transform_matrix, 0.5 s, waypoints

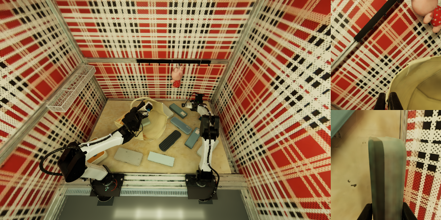R 613 -320 88, 70 7 -71, 71 -2 70, 30. L 396 86 338, 99 -15 8, -5 -71 -71, 5. Camera -121 -65 895, 64 0 -77, 1 -100 1
right matrix: -0.034 0.714 0.700 0.613 0.997 -0.024 0.072 -0.320 0.068 0.700 -0.711 0.088; gripper: 0.030
left matrix: -0.156 -0.051 0.986 0.396 -0.693 -0.706 -0.146 0.086 0.704 -0.706 0.075 0.338; gripper: 0.005

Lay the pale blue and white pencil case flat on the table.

right matrix: 0.016 0.673 0.740 0.638 0.997 -0.070 0.042 -0.338 0.080 0.737 -0.671 0.075; gripper: 0.043
left matrix: -0.152 -0.079 0.985 0.395 -0.693 -0.702 -0.163 0.080 0.705 -0.707 0.052 0.331; gripper: 0.000
